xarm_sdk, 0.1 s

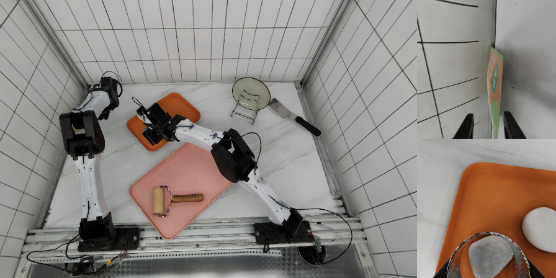R 418 186 53, 42 50 -76, 77 -64 0, 67. L 525 490 54, 11 82 -56, 1 -57 -82, 30. Camera -103 -25 847, 52 -3 -86, -4 -100 1
right.set_servo_cartesian([418.5, 185.8, 52.8, 179.9, -40.7, 50.3])
right.set_gripper_position(617)
left.set_servo_cartesian([524.8, 490.5, 53.7, -124.3, -4.1, -4.8])
left.set_gripper_position(274)

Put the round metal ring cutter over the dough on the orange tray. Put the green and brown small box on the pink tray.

right.set_servo_cartesian([419.5, 184.2, 52.8, 179.9, -40.7, 49.9])
right.set_gripper_position(506)
left.set_servo_cartesian([523.9, 500.5, 40.9, -125.4, -3.4, -4.8])
left.set_gripper_position(282)
